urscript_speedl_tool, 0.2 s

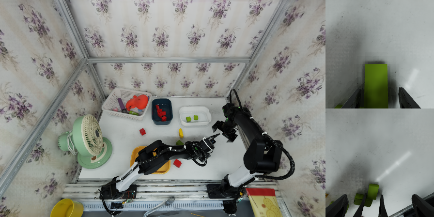R 385 764 415, 0 100 -1, 69 0 -72, 89. L 280 867 346, 48 82 31, 54 0 -84, 49. Camera 889, 1 77 64, 100 -1 0

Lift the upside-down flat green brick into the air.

speedl(in_tool([0.000, 0.000, 0.000, 0.00, 0.00, 0.00]), a=5) # right
rq_move(1) # right
speedl(in_tool([-0.002, -0.001, 0.018, 0.00, 0.00, 0.00]), a=5) # left
rq_move(116) # left
